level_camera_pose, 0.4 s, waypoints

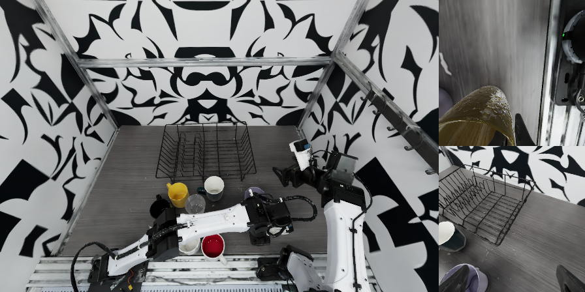R 243 541 350, -44 51 74, 86 1 51, 95. L 156 738 156, 22 98 -3, 2 -4 -100, 7. Camera 802, 0 78 62, 100 -1 0
R561635337456551574586501551095 L539685289522598497502496400007

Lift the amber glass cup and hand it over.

R560635337456551574586502550095 L539664287534593487522479405000
